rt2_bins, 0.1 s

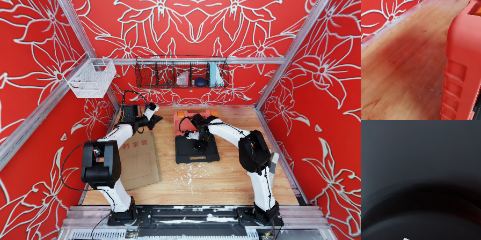R 374 -67 32, 8 1 -100, 93 -36 7, 91. L 469 188 179, 53 -77 -36, -82 -57 0, 0. Camera -59 63 787, 65 1 -76, 0 -100 -1

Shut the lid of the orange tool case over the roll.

0 128 128 128 128 128 128 40 136 127 126 127 127 125 255
